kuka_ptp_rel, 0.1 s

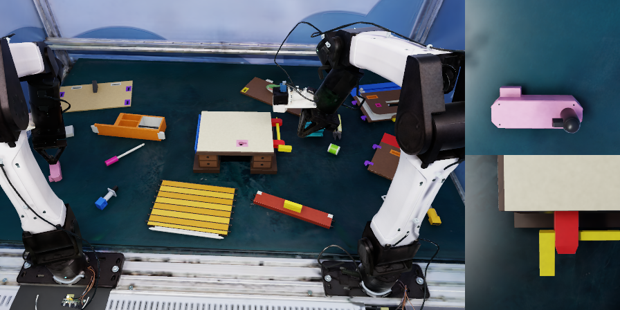R joints 13 97 78 -65 -21 -78, 301 -177 122, -1 36 -93, 100 2 0, 0. L joints 17 97 69 -64 -15 -101, 260 426 77, -12 24 -96, 89 45 0, 68. Camera -296 -34 686, 67 3 -74, 4 -100 0

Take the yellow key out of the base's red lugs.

R: PTP_REL {A1 0.56, A2 0.15, A3 -1.96, A4 2.32, A5 -0.12, A6 0.55}
R: GRIP(32.0)
L: GRIP(67.8)
